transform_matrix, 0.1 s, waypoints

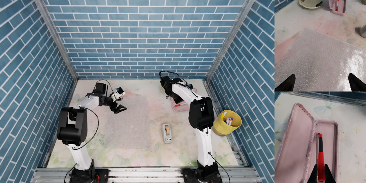R 456 -270 102, 22 -64 -73, -96 -29 -3, 12. L 407 145 111, 27 -74 -61, -90 -42 12, 93. Camera -131 50 887, 64 0 -77, 0 -100 0
right matrix: 0.191 -0.956 0.223 0.456 -0.707 -0.292 -0.644 -0.270 0.681 -0.035 -0.732 0.102; gripper: 0.012
left matrix: 0.348 -0.899 0.266 0.407 -0.520 -0.421 -0.743 0.145 0.780 0.120 -0.614 0.111; gripper: 0.093

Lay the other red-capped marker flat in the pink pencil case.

right matrix: 0.216 -0.956 0.197 0.448 -0.673 -0.292 -0.679 -0.262 0.707 0.014 -0.707 0.061; gripper: 0.006
left matrix: 0.206 -0.950 0.234 0.400 -0.474 -0.306 -0.826 0.104 0.856 0.059 -0.513 0.127
